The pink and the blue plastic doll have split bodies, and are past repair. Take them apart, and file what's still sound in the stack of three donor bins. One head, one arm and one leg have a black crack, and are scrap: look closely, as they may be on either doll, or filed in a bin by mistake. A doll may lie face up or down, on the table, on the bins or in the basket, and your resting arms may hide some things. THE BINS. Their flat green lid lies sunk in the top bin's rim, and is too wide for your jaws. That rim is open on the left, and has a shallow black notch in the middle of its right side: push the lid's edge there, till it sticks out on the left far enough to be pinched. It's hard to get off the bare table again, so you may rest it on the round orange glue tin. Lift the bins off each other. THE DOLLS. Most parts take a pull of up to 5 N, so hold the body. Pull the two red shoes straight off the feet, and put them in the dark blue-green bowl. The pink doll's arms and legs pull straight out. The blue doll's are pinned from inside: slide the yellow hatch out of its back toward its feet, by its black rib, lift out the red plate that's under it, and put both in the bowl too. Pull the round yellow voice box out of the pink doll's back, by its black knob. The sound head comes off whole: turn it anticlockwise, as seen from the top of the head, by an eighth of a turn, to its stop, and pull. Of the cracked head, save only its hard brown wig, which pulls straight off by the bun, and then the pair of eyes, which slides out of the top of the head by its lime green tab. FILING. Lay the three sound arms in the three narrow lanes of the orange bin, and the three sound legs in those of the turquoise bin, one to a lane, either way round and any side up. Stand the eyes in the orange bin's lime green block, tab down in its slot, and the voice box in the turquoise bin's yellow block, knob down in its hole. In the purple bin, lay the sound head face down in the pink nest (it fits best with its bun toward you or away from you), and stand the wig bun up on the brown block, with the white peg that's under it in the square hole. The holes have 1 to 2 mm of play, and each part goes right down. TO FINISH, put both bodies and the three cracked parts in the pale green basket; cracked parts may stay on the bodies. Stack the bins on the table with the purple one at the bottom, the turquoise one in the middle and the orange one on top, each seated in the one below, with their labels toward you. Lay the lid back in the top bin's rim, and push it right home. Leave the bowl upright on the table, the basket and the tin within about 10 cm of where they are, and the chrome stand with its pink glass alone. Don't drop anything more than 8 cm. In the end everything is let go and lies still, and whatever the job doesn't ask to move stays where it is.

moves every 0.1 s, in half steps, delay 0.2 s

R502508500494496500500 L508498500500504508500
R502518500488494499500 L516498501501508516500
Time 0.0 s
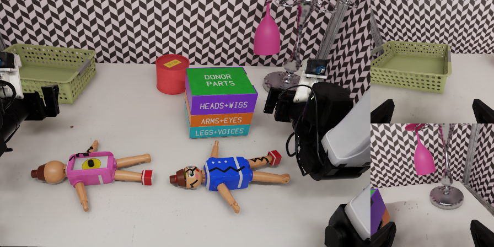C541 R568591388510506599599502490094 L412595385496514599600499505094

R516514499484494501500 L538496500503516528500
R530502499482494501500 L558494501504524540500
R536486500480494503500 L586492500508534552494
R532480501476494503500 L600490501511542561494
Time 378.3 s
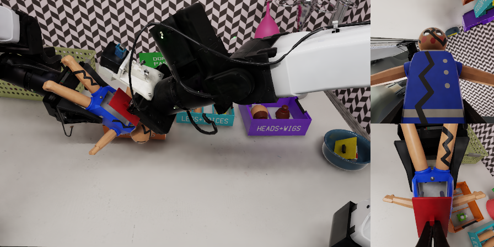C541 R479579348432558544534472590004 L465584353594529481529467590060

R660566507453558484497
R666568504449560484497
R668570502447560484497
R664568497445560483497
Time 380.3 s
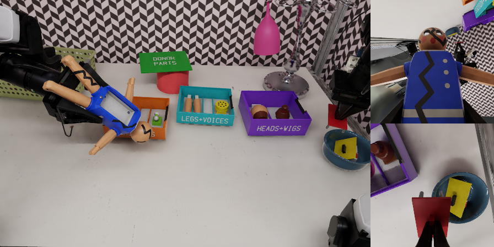C541 R594598368502599514593504464004 L465584353594529481529467590060

R521566473476512505497
R505568470478508507497
R498564466480504507497
R492560460478502507497
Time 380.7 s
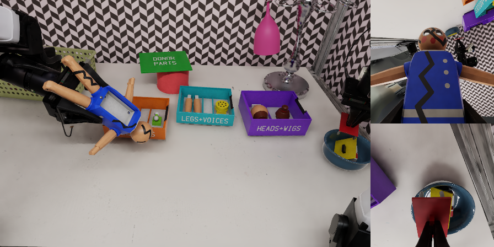C541 R600604369503600509590502456004 L465584353594529481529467590060

R492546462480502507497
R494538464482502507497
R494532464482502507497
R492532462480502507497
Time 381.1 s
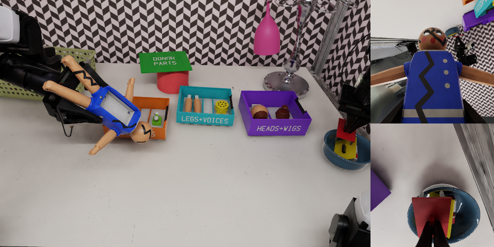C541 R600607369503600508589501455004 L465584353594529481529467590060

R492532460480502507497
R492532460480502507497
R494528466482502507514
R495516474486502505513
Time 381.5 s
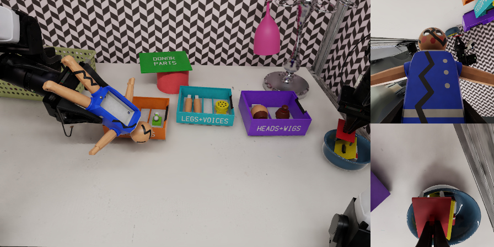C541 R600609368502600506589501455004 L465584353594529481529467590060

R495508480490500504510
R497502486494500502500
R497502488
R497502488
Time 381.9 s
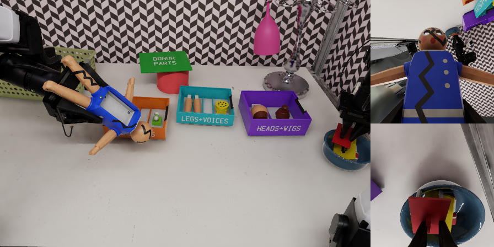C541 R600611366501600502589501454016 L465584353594529481529467590060

R497502488
R498502492
hold
hold
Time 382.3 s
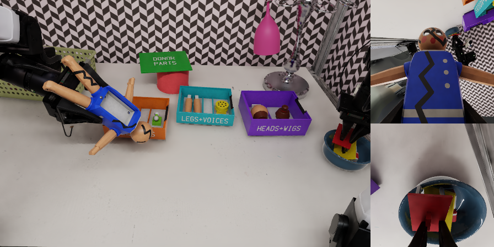C541 R599611364499600500589500454016 L465584353594529481529467590060

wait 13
R498498504
R496494504
R499494512
R503492520
R505492524
R505492528
R505492526
R505492524
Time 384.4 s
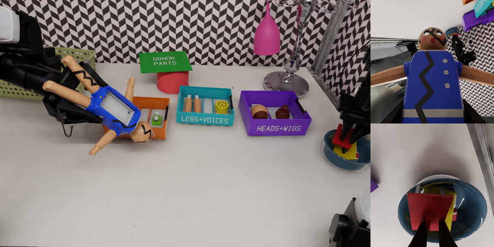C541 R599611364498600497589500454016 L465584353594529481529467590060

R503492522506500498484
R503492524506500498484
R503492522
R503492520
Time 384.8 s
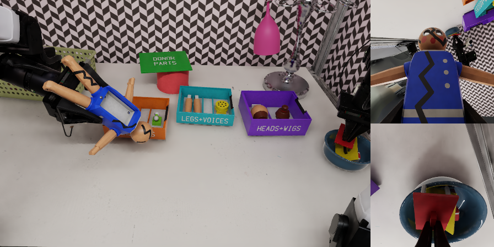C541 R599611365499600498589500454004 L465584353594529481529467590060

R501492518
R499492516
R497492512
R498492510
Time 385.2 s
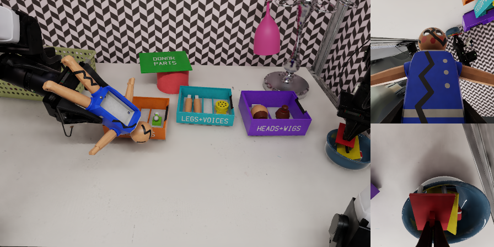C541 R600611366499600498589500454004 L465584353594529481529467590060

R498496504
R496498500
R496498498
R496498498
